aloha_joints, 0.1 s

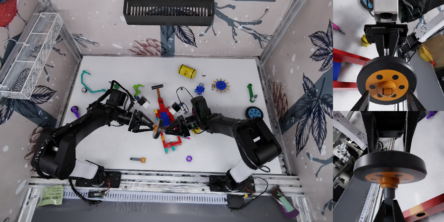R joints 29 97 42 6 -75 -5, 197 -8 121, -32 93 -19, 74 13 -66, 10. L joints -18 85 47 -29 71 21, 210 66 151, -17 -93 -32, -74 -9 67, 48. Camera -100 -22 908, 45 3 -89, 4 -100 -1
[-0.319, 1.475, 0.816, -0.511, 1.240, 0.370, 0.51, 0.511, 1.692, 0.725, 0.109, -1.309, -0.084, 0.10]

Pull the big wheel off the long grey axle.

[-0.349, 1.453, 0.769, -0.381, 1.198, 0.278, 0.50, 0.511, 1.692, 0.725, 0.109, -1.307, -0.084, 0.00]
